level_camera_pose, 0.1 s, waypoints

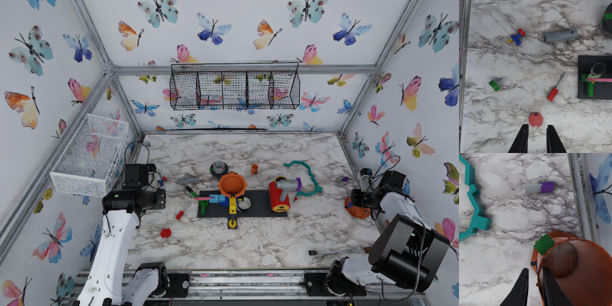R 512 794 409, 4 87 49, 99 2 -12, 19. L -260 689 353, -1 88 48, 100 0 3, 20. Camera 881, 0 77 63, 100 0 0
R628699352504587549599502488019 L435672338499588548600500503020

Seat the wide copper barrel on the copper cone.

R629698352506586550599501487019 L435672338500588548600500501020
